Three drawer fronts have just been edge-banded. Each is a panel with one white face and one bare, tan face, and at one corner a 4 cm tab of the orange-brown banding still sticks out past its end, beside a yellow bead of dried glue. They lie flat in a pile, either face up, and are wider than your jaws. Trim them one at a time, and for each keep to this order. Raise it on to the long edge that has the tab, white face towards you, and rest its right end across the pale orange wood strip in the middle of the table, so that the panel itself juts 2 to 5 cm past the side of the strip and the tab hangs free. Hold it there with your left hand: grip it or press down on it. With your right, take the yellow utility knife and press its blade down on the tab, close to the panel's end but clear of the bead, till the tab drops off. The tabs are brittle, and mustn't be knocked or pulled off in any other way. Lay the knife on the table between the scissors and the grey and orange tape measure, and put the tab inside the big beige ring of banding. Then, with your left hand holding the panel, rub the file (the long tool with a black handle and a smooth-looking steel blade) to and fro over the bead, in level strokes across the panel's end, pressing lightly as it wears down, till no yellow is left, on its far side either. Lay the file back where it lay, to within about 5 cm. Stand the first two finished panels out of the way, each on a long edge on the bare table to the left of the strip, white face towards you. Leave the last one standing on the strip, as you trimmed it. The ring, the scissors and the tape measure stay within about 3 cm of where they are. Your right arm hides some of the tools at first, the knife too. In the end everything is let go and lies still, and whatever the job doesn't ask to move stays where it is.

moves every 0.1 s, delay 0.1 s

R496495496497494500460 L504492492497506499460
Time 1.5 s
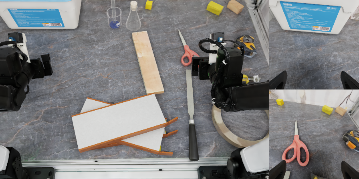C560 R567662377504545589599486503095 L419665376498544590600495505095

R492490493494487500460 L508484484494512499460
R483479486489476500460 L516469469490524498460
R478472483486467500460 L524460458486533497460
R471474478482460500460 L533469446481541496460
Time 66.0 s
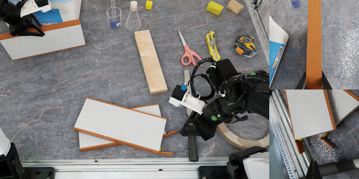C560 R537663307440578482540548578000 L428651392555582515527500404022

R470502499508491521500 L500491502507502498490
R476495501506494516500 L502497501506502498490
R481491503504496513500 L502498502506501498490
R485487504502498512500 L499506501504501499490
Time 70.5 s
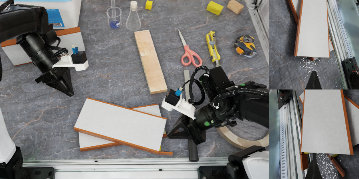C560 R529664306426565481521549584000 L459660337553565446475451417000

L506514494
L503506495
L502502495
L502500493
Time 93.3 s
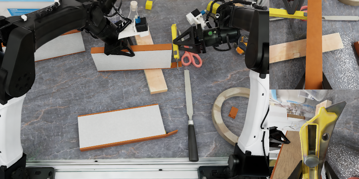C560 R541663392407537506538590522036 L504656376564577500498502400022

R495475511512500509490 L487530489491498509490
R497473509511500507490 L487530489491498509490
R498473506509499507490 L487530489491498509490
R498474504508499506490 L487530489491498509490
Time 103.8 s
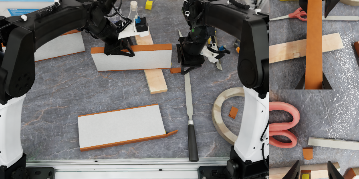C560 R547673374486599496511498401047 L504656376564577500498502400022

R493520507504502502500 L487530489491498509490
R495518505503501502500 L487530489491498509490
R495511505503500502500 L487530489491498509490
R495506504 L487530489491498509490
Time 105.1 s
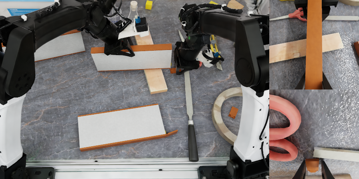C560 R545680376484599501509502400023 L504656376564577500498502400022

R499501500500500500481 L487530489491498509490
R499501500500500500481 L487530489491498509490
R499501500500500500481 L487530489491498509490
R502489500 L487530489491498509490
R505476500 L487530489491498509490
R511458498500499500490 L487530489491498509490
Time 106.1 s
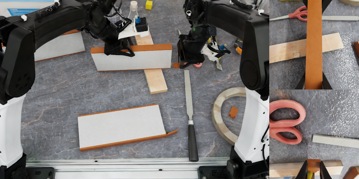C560 R548669375484599501512503401020 L504656376564577500498502400022

R558480448510469489490 L487530489491498509490
R563491442511464486490 L487530489491498509490
R564491450515460486490 L487529489491498509490
R562489457519458486490 L487530489491498509490
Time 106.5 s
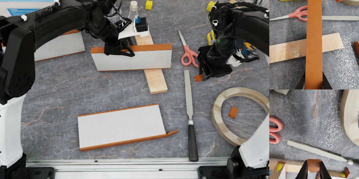C560 R563664357489599503537507407020 L504656376564577500498502400022

R561490459519456486490 L487530489491498509490
R559491460518457485490 L487529489491498509490
R557493462517457485490 L487529489491498509490
R547502470514461486490 L487530489491498509490
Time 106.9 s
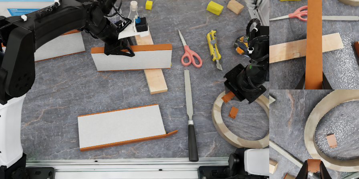C560 R581662340495599516566515427020 L504656376564577500498502400022

R537511477512465488490 L487530489491498509490
R520523492509473491490 L487530489491498509490
R511529503508480494490 L487530489491498509490
R506524512508487495490 L487530489491498509490
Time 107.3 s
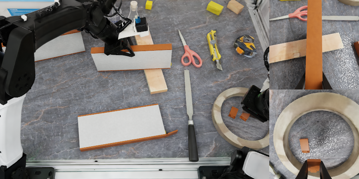C560 R591668329499598520582513445020 L504656376564577500498502400022

R507518516508492496490 L487530489491498509490
R507508517509495496490 L487530489491498509490
R507503515508497497490 L487530489491498509490
R506499512507498497517 L487530489491498509490
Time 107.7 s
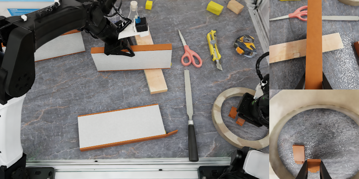C560 R591677329498598521587512453020 L504656376564577500498502400022

R505497509506498498517 L487530489491498509490
R504496508506498498515 L487530489491498509490
R504495507505498499500 L487530489491498509490
R503495506504498499500 L487530489491498509490
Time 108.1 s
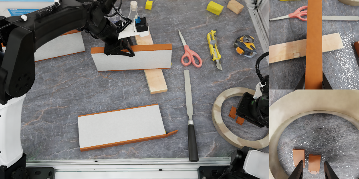C560 R592678331499597524588512454035 L504656376564577500498502400022

R503495506504499499500 L487530489491498509490
R503495505504499499500 L487530489491498509490
R502496504503499499500 L487530489491498509490
R502497503 L487529489491498509490
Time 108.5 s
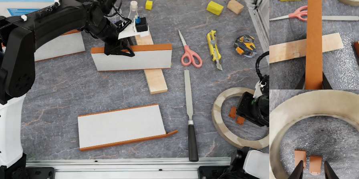C560 R592677332499597526589513456035 L504656376564577500498502400022

R501498501 L487530489491498509490
L487530489491498509490
L487530489491498509490
L487530489491498509490
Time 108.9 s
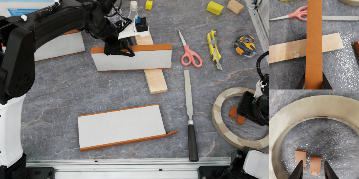C560 R592677332499596527589513457035 L504656376564577500498502400022

L487530489491498509490
L487530489491498509490
R500488500 L487530489491498509490
R500475500 L487529489491498509490
R499461500 L487530489491498509490
R497453500 L487530489491498509490
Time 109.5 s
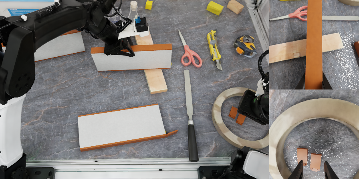C560 R592673333500596528589513457035 L504656376564577500498502400022

R483464494497497497505 L487530489491498509490
R469478489494495495505 L487530489491498509490
R458493484492494493500 L487530489491498509490
R459498484493496490500 L487530489491498509490
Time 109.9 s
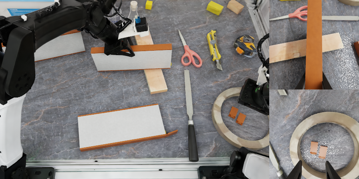C560 R586661334500595531593511465040 L504656376564577500498502400022

R462500484498497487500 L487530489491498509490
R465502484502498486500 L487530489491498509490
R468503481507499486500 L487530489491498509490
R472504481511500487500 L487529489491498509490
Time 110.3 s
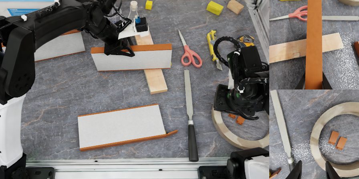C560 R568660329504595532598503481040 L504656376564577500498502400022

R475503482515500490500 L487530489491498509490
R478501484518501493500 L487530489491498509490
R480501486521500496500 L487530489491498509490
R480501488524499499500 L487530489491498509490
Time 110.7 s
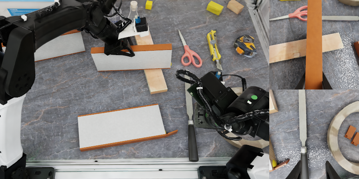C560 R554661321504590544600498496040 L504656376564577500498502400022

R488510494521502500500 L487530489491498509490
R493516501518505502500 L487529489491498509490
R500516508514508502500 L487530489491498509490
R501515509511507501500 L487530489491498509490
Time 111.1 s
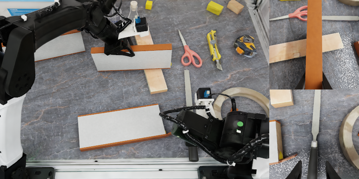C560 R548666315500583556600498503040 L504656376564577500498502400022

R500506509509506502500 L487530489491498509490
R500501508507504502500 L487530490491498509490
R501497507507503501500 L487530489491498509490
R503497506506503499500 L487529489491498509490
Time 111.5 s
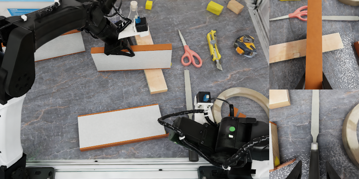C560 R548669316500581559600501500040 L504656376564577500498502400022

R504498506505503498500 L487530489491498509490
R504498505505502498500 L487530489491498509490
R504499504504502498500 L487530489491498509490
R503500503503501498500 L487529489491498509490
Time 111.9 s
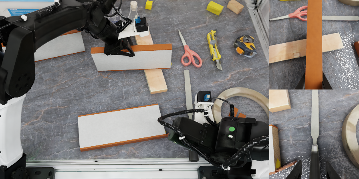C560 R548669317500579561600501498040 L504656376564577500498502400022

R502500502 L487529489491498509490
L487530489491498509490
L487530489491498509490
L487530489491498509490
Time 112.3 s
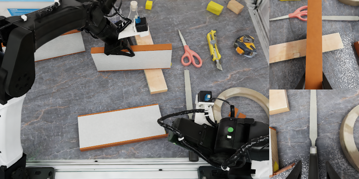C560 R548668318502577563600500497040 L504656376564577500498502400022

L487530489491498509490
R501510499 L487530489491498509490
R502519499 L487530489491498509490
R502524499 L487530489491498509490
R498522500 L487529489491498509490
